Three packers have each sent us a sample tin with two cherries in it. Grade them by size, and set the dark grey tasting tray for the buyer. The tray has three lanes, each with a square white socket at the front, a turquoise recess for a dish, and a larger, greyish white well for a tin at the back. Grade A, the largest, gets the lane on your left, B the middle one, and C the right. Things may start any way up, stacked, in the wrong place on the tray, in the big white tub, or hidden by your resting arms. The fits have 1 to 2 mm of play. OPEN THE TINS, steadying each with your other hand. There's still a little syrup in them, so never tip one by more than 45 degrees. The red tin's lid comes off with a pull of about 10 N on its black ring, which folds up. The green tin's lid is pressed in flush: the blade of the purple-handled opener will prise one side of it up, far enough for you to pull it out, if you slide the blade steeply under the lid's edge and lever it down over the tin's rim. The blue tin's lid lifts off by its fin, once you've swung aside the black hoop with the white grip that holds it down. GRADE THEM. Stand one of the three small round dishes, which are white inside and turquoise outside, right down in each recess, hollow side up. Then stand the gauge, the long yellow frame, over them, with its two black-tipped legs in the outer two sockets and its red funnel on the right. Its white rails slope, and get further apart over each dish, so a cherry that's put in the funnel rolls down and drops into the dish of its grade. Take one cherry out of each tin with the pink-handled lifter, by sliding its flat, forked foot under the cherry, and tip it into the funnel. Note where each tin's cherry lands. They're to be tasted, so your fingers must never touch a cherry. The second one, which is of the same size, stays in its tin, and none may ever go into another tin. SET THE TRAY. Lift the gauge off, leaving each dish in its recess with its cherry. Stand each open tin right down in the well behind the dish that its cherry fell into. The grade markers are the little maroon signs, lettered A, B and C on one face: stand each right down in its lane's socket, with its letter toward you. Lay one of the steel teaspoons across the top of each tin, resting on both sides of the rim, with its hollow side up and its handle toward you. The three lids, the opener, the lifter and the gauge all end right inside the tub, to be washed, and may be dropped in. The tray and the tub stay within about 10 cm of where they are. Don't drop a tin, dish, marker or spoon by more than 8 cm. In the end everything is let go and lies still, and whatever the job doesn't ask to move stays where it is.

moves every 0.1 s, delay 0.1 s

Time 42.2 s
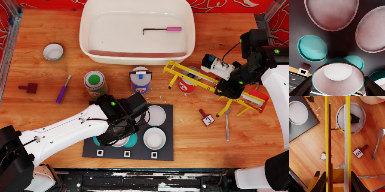C567 R565674329478597513554501584036 L483701295499600498590502544081

L514499502502498498490
L516500502
L516500503
L515499503
L515499503
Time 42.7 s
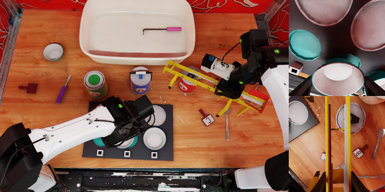C567 R565674329478597513554501584036 L486703294499600498589502545081

L515499502
L514499503
L512497503
L509495504
L507494503
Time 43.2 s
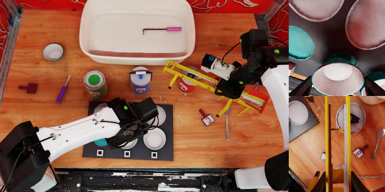C567 R565674329478597513554501584036 L489705294499600498589502545081

L506494503
L506494503
L506494503
L505495502
L502498501
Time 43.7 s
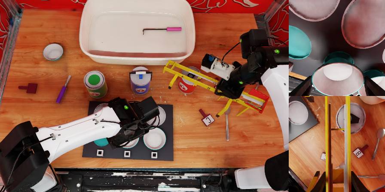C567 R565674329478597513554501584036 L490704295500600499589500546081

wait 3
L499504501
L498507501501500501490
L498510501
L498509501
L497509500
